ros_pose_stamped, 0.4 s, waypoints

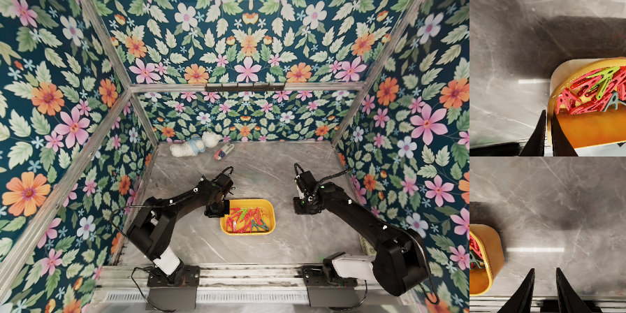R 238 -228 106, 19 0 -98, 0 -100 0, 31. L 231 127 61, -1 -11 -99, 1 -99 11, 6. Camera -109 54 904, 63 1 -77, 0 -100 -1
right_pose: {position: {x: 0.2375, y: -0.2275, z: 0.1063}, orientation: {x: 0.995, y: 0.001, z: 0.097, w: 0.001}}
right_gripper: {position: 0.0315}
left_pose: {position: {x: 0.2313, y: 0.1272, z: 0.0614}, orientation: {x: 0.998, y: 0.004, z: -0.007, w: 0.055}}
left_gripper: {position: 0.0064}

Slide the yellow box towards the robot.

right_gripper: {position: 0.0301}
left_pose: {position: {x: 0.2265, y: 0.1242, z: 0.0559}, orientation: {x: 0.998, y: -0.004, z: -0.007, w: 0.063}}
left_gripper: {position: 0.0260}
